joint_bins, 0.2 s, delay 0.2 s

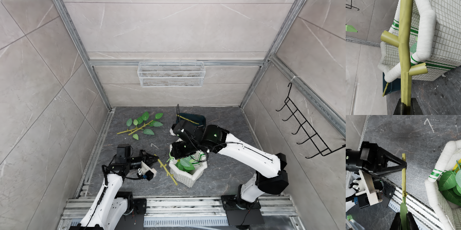R joints 64 94 106 -69 -6 45, 162 58 296, 15 53 -83, 37 -81 -45, 8. L joints -4 48 27 -27 59 112, 193 148 173, 29 -88 -37, -45 22 -87, 9. Camera -127 77 902, 65 -3 -76, -4 -100 1

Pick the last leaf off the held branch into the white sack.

128 128 128 128 128 128 0 128 128 128 128 128 128 0
